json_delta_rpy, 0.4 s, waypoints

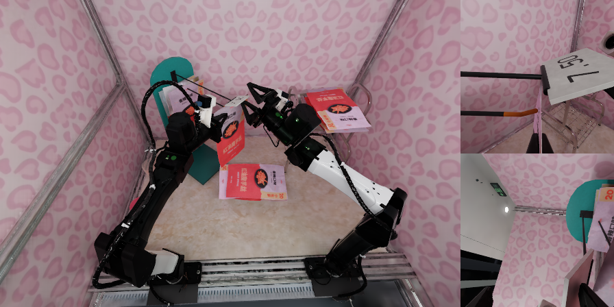R 379 25 543, 68 65 34, 25 23 -94, 69. L 382 99 462, 74 -67 3, -67 -74 5, 3. Camera -145 95 870, 66 -2 -75, -3 -100 0

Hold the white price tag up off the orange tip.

{"right": {"position": {"x": -0.1, "y": -0.1, "z": 0.1}}, "left": {"position": {"x": -12.6, "y": -7.6, "z": -16.7}, "rotation": {"roll": 0.0, "pitch": 1.4, "yaw": 0.6}, "grip": 0.01}}
